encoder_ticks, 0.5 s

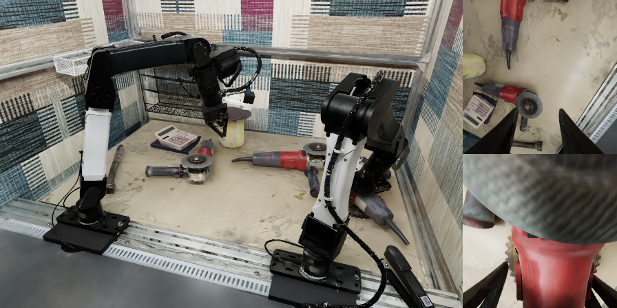R joints -27 94 52 -34 -20 -58, 305 -400 40, 34 20 -92, 54 -84 1, 95. L joints -49 105 109 -78 -2 20, 264 7 228, 21 -19 -96, -92 -36 -13, 59. Camera -531 -268 600, 84 26 -48, 29 -96 -1
1737,3118,2640,1657,1817,1384,95,1485,3241,3292,1160,2021,2278,59

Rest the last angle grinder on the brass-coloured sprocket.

1678,2847,2574,1573,1861,1390,94,1485,3241,3292,1160,2021,2278,60
